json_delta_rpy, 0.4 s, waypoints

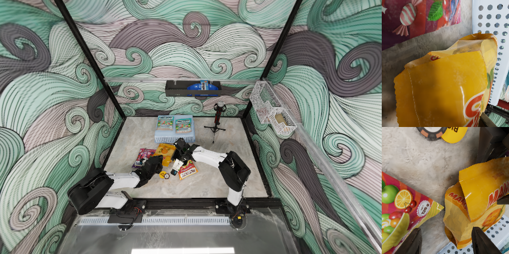R 261 42 89, 16 50 -85, 26 81 52, 49. L 282 149 50, 79 -21 -58, 56 -15 82, 52. Camera -118 -49 894, 64 -1 -77, -1 -100 1

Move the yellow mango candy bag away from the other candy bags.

{"right": {"position": {"x": 0.3, "y": 0.6, "z": 0.4}, "rotation": {"roll": -0.2, "pitch": 0.0, "yaw": 0.1}, "grip": 0.53}, "left": {"position": {"x": 1.1, "y": 0.4, "z": 41.5}, "rotation": {"roll": 0.0, "pitch": -1.2, "yaw": 0.7}, "grip": 0.11}}
